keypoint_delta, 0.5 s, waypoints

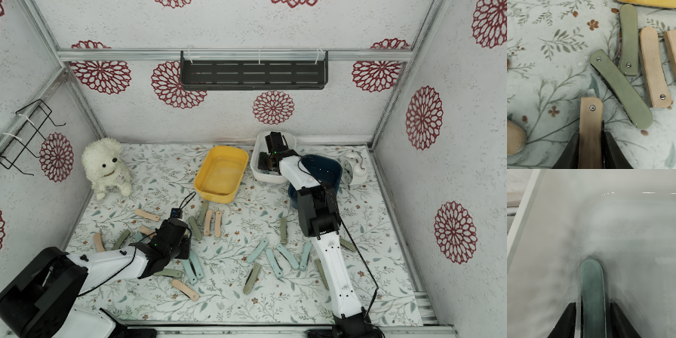R 50 872 762, -21 77 60, 97 23 4, 35. L -241 869 422, 5 78 62, 100 2 -9, 22. Camera 893, 0 77 64, 100 0 0

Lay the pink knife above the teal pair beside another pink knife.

R510388401520502512530498501 L627473567469497508512498501
